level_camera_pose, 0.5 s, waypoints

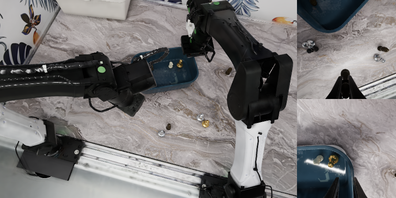R 158 635 459, -2 98 19, 99 0 12, 23. L -56 594 247, 17 97 20, 81 -2 -58, 12. Camera 722, -1 92 40, 100 1 0
R539659365498598519599500512023 L486648312517597520581498442012

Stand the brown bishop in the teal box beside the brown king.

R576654353503598522599499490028 L496651348501597523600500493000
